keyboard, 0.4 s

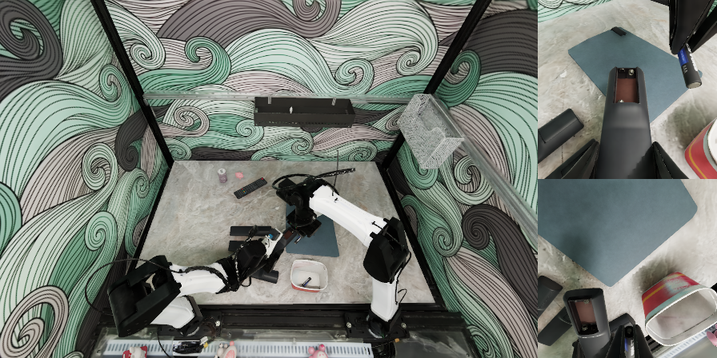R 133 754 378, 8 100 -6, 70 -10 -71, 9. L 40 809 351, 60 50 62, 72 -1 -70, 44. Camera 901, 1 77 64, 100 -2 0

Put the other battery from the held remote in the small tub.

R> d9 f9 s50 i2 e2 x6 L> x44
